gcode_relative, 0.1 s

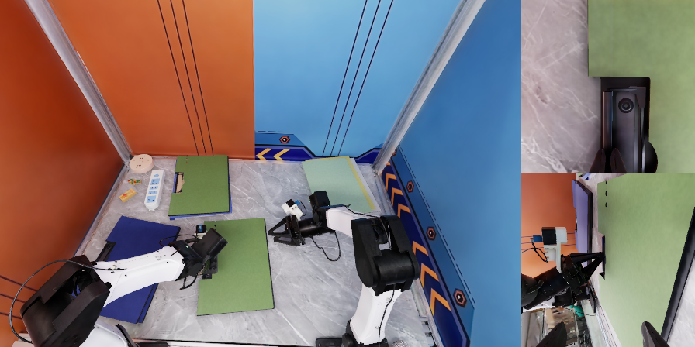R 314 -104 88, -6 93 -35, 4 -35 -93, 55. L 255 133 18, 37 6 -93, 6 -100 -4, 6. Camera -56 -40 835, 65 -2 -76, -2 -100 1

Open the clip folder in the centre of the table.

T1 G91 G1 X0.1 Y-2.1 Z-2.3 A0.3 B-0.1 C0.2 S55.8
T2 G91 G1 X0.0 Y0.0 Z0.0 A0.0 B0.0 C0.0 S0.0
